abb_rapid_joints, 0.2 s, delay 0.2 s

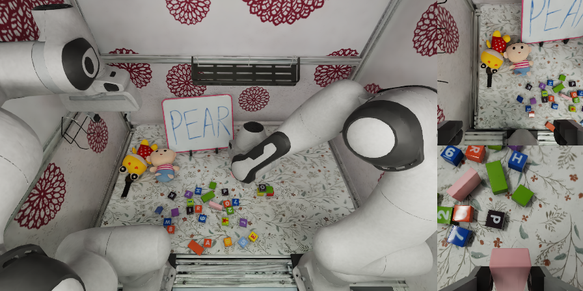R joints -2 15 37 -146 -2 161 -28, 365 -22 101, -5 14 -99, 96 30 0, 28. L joints 4 -40 5 -136 3 96 52, 331 374 466, 0 0 -100, 1 -100 0, 78. Camera -125 62 888, 64 -1 -77, 0 -100 0
T_ROB_R: MoveAbsJ [-2.4,14.9,36.7,-146.4,-1.7,160.7,-27.7], vmax, fine, tool0;
T_ROB_R: g_MoveTo 28.5;
T_ROB_L: MoveAbsJ [4.4,-40.2,5.5,-136.4,3.4,96.0,52.3], vmax, fine, tool0;
T_ROB_L: g_MoveTo 77.8;

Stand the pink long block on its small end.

T_ROB_R: MoveAbsJ [-26.5,23.8,52.1,-141.7,9.7,152.0,-64.1], vmax, fine, tool0;
T_ROB_R: g_MoveTo 18.4;
T_ROB_L: g_MoveTo 78.0;
